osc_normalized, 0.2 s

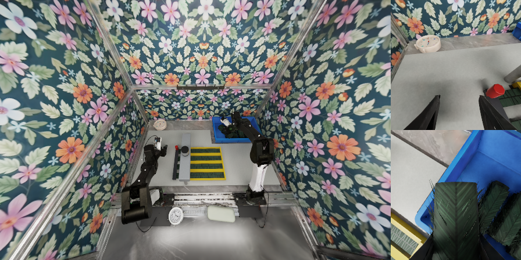R 493 -197 128, 39 31 -87, 55 -83 -4, 38. L 346 316 134, 88 -15 -45, -16 -99 1, 55. Camera -119 63 898, 63 0 -77, -1 -100 0

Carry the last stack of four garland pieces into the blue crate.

[0.118, 0.024, -0.023, -0.005, 0.005, -0.218, 0.49, 0.000, 0.000, 0.000, 0.000, 0.000, 0.000, -0.22]
